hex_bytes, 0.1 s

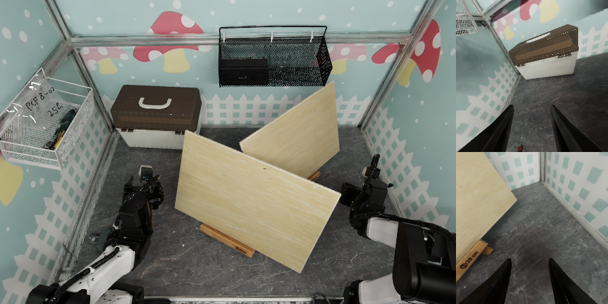R 440 797 490, 21 54 81, 93 14 -34, 57. L -267 702 460, -23 19 95, 92 35 15, 57. Camera 880, 0 77 64, 100 0 0

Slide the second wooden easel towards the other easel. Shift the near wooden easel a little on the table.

8167EF8108347C083566881B8647B47C382887565A
